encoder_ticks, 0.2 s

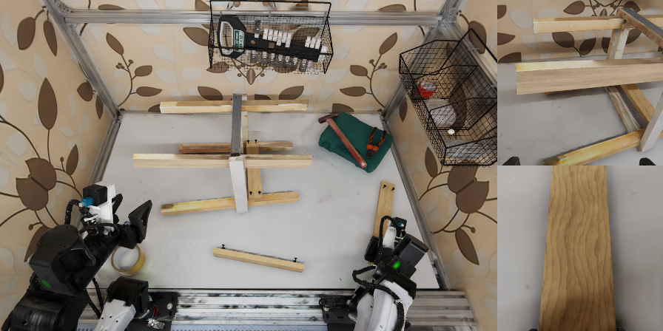R joints -39 35 4 -16 -12 -14, 184 -404 21, 66 -25 -71, -35 -94 0, 44. L joints -9 18 51 -51 4 -3, 169 260 315, 93 -25 -28, -24 -97 7, 67. Camera -98 -1 873, 55 1 -83, 2 -100 0
1606,2441,2094,1869,1909,1894,44,1946,2249,2627,1472,2098,2014,67

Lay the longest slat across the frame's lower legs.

1582,2350,2191,1606,1884,1848,0,1946,2249,2627,1472,2098,2014,68
